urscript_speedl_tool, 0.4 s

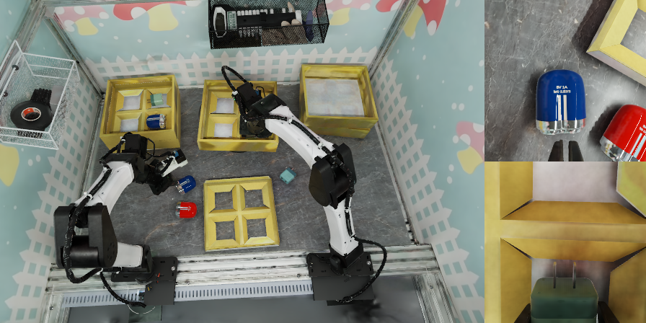R 37 836 545, -5 93 37, 100 5 -1, 40. L -234 900 383, 44 88 17, 54 -11 -83, 2. Camera 979, 0 89 45, 100 0 0

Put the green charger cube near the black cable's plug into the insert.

speedl(in_tool([0.001, 0.000, 0.000, 0.01, -0.01, -0.01]), a=5) # right
rq_move(173) # right
speedl(in_tool([0.003, -0.003, -0.004, 0.01, 0.00, 0.00]), a=5) # left
rq_move(251) # left
